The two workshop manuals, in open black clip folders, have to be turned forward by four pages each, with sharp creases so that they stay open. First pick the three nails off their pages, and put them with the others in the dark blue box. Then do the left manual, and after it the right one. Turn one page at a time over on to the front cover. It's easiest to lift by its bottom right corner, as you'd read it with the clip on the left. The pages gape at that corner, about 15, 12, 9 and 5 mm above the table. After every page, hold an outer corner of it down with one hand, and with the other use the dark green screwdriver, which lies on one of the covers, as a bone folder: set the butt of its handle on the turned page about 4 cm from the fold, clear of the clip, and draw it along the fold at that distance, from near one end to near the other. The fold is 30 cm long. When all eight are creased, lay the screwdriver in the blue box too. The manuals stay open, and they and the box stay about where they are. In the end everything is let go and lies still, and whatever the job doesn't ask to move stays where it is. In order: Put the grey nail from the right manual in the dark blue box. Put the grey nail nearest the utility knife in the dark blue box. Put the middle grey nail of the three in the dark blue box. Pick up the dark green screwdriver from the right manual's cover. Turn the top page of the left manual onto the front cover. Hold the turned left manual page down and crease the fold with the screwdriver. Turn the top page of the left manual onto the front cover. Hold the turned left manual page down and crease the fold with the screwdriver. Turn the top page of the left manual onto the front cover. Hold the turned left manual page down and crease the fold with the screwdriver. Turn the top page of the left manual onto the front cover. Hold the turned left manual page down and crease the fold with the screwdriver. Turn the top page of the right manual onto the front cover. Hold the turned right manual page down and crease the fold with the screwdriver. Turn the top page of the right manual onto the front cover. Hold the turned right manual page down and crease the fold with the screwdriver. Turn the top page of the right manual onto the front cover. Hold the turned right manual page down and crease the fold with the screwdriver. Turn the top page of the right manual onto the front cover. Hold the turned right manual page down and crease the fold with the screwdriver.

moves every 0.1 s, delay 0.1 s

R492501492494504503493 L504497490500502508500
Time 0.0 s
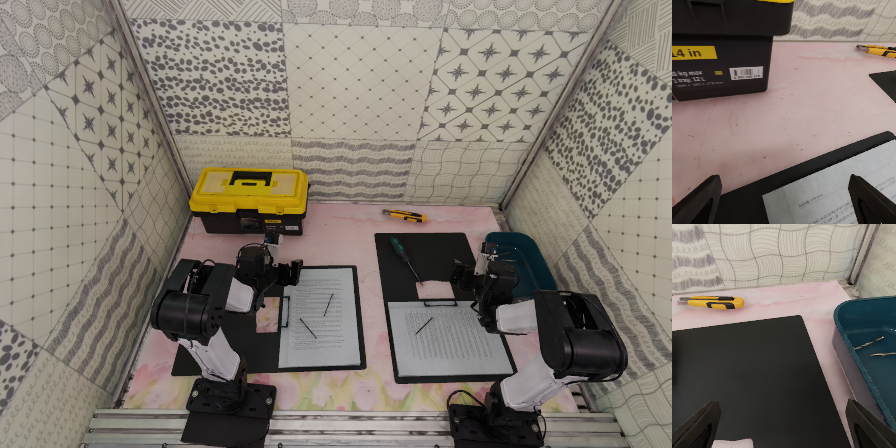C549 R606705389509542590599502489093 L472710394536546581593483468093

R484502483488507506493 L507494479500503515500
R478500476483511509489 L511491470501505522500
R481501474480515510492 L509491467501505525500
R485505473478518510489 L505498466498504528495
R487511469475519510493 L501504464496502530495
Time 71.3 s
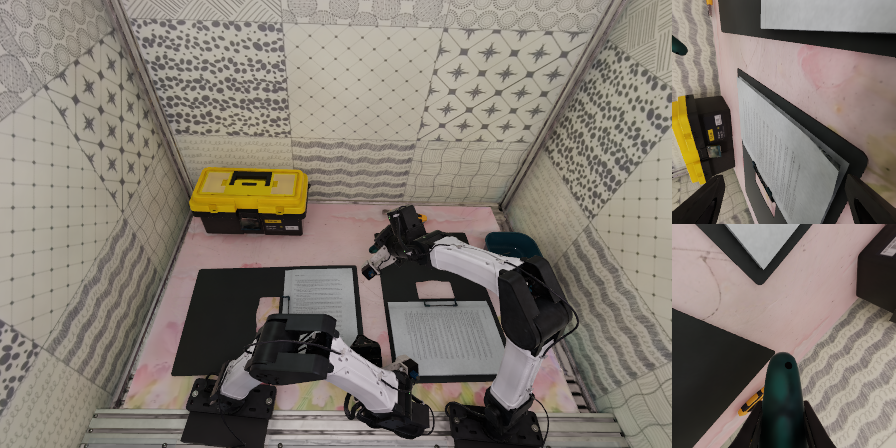C549 R539696398473574561432440543026 L524713326492555583511584446088

L499511507
L499508507
L500506505
L500505502
L500504502
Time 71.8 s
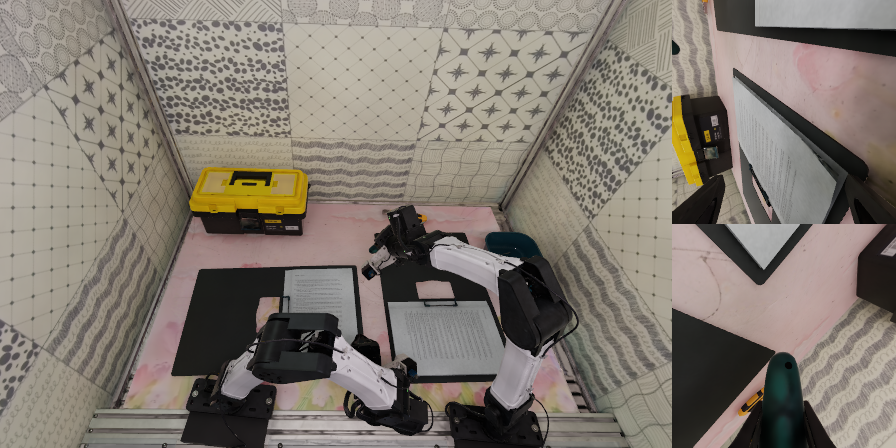C549 R539696398473574561432440543026 L523715327492555583511583446088

L499504502
L499503502
L499502502
hold
hold
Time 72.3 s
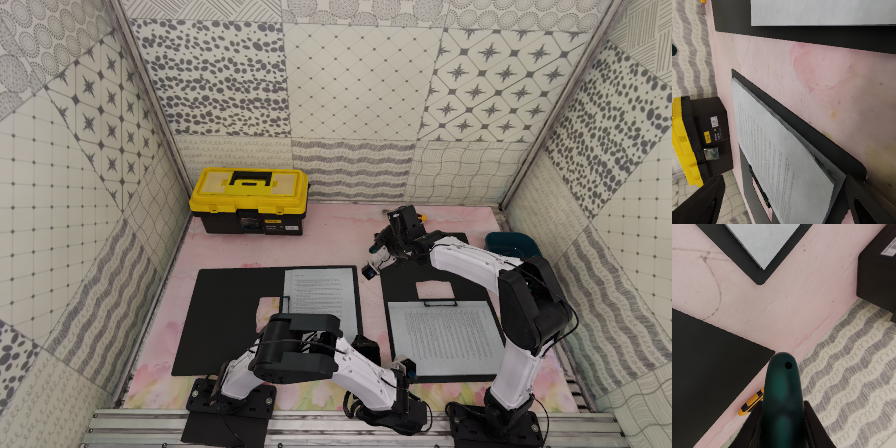C549 R539696398473574561432440543026 L523716327492555583510584446088

hold
hold
hold
L500500500500500500470
L500500500500500500470
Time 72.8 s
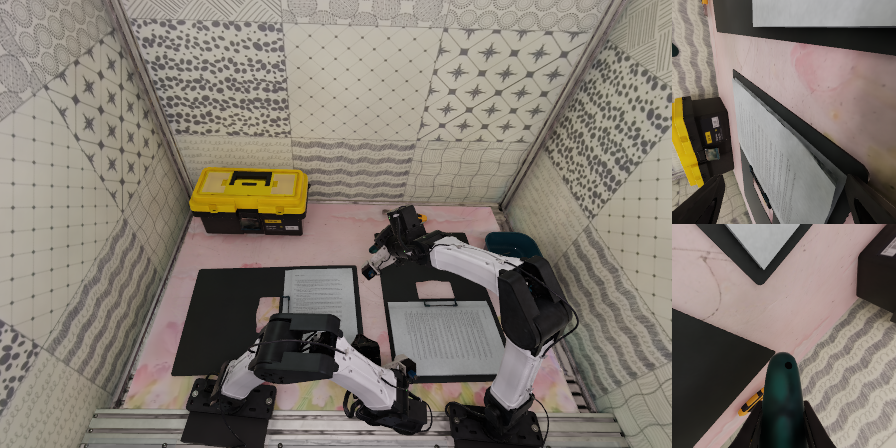C549 R539696398473574561432440543026 L523716327492554584510584447075

L500500500499500500484
hold
hold
hold
L498493500
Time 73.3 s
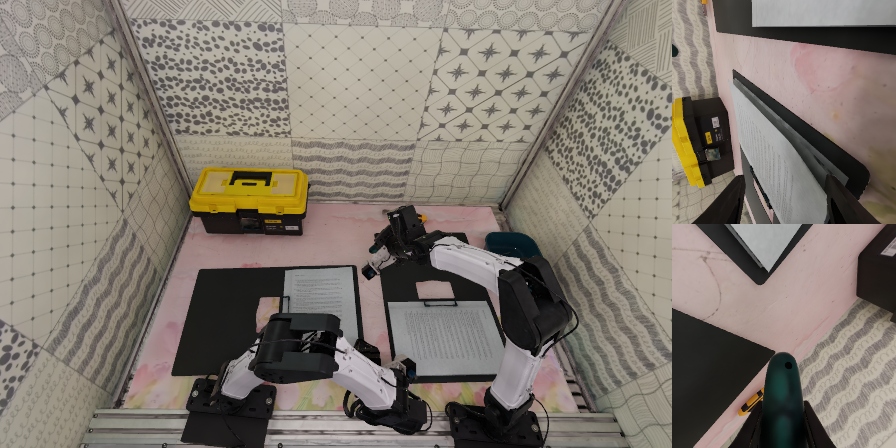C549 R539696398473574561432440543026 L523716328492554584509584446059

L497487501
L497487501
L497487501
L498488500
L498489500
L498490500
L498490500
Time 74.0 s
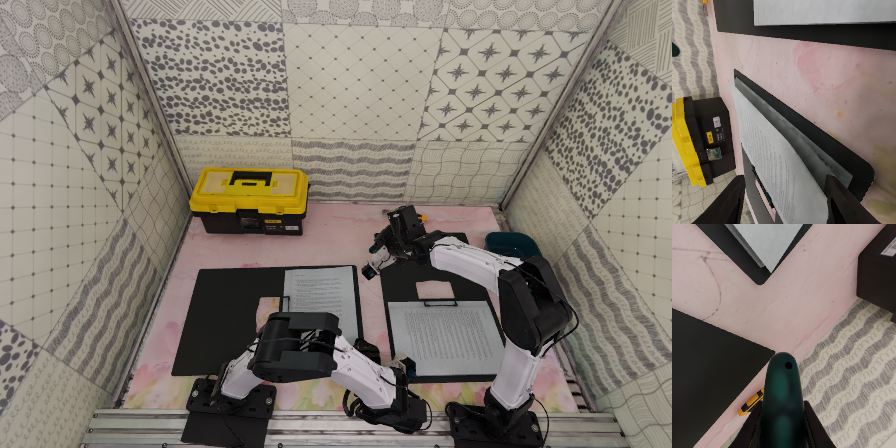C549 R539696398473574562432440543026 L523715328492554584509584446059

L499492500
L499495500
hold
hold
hold
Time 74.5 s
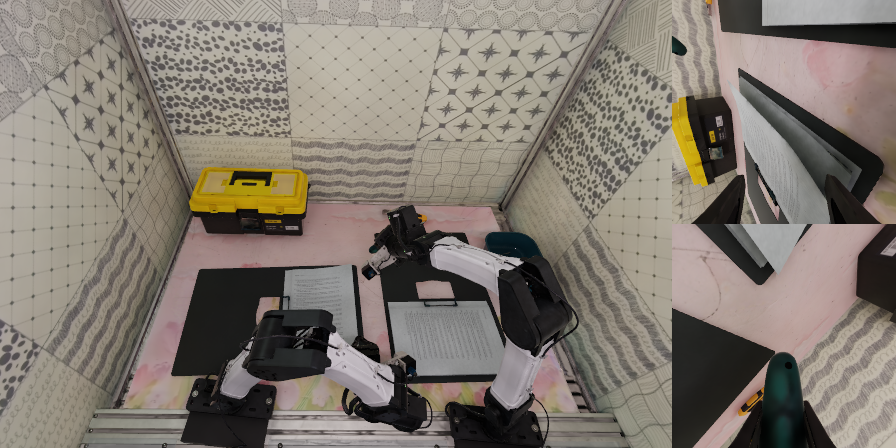C549 R539696398473574562432440543026 L522713328492554584509584446059

hold
hold
L495498504
L489496509
L485488511
L486482511
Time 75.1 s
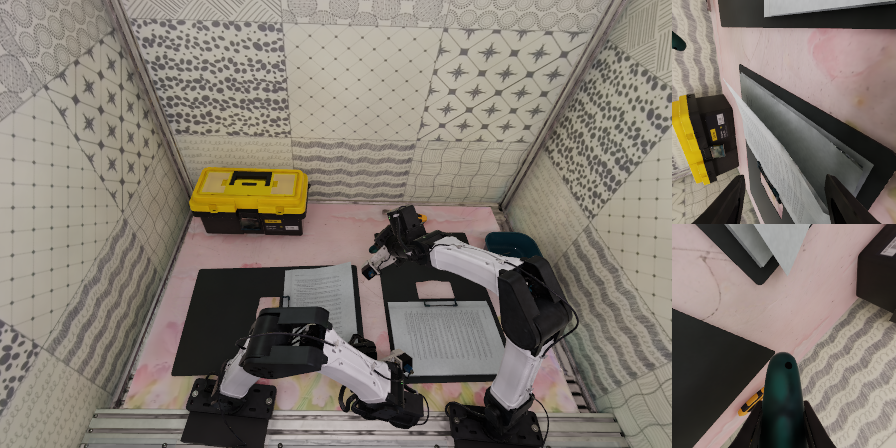C549 R539696398473574562432440543026 L518711330490555583508584446059

L485474508499499497500
L480469506499498499500
L482475504
L476476502497498502500
L471476502495497503500
